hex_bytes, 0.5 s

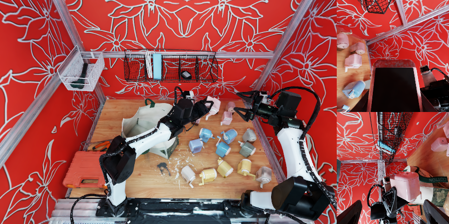R 323 507 501, -75 17 64, 16 98 -8, 87. L 199 559 526, 80 11 59, 31 -91 -26, 55. Camera 880, 0 76 65, 100 0 0

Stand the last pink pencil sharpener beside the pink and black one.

7C37938508527B86F109A7F58117F86FD9034FFD6E
